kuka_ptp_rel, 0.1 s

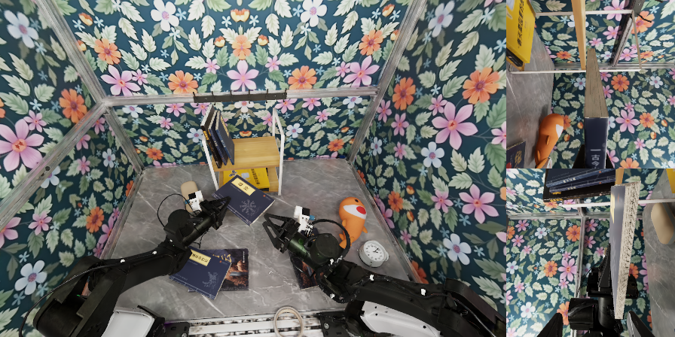R joints 47 58 15 48 -1 90, 237 -55 244, 68 73 9, 6 6 -100, 49. L joints -27 81 27 56 18 -91, 341 74 221, 71 -71 1, -1 0 100, 8. Camera -99 0 821, 70 -3 -71, -6 -100 -2

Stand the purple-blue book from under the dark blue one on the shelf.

R: PTP_REL {A1 0.25, A2 0.08, A3 0.00, A4 0.26, A5 0.49, A6 -0.23}
R: GRIP(49.6)
L: GRIP(0.0)
